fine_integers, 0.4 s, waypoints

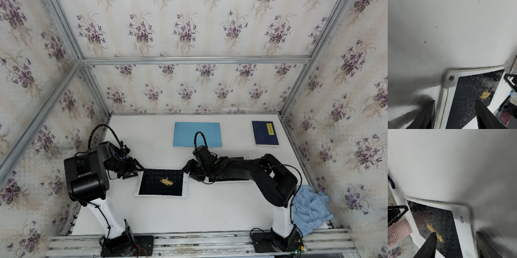R 309 65 27, 24 61 -76, -24 -72 -65, 46. L 320 306 27, 14 -63 -77, 18 -74 64, 46. Camera -129 56 882, 65 -3 -76, -3 -100 2
30891,6527,2714,-24049,4000,-1837,4608,31979,30632,2691,24292,2831,869,4601

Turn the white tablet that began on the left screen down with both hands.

30666,8132,1530,-23894,3937,-1565,4562,31563,28842,2103,24249,2711,619,4598
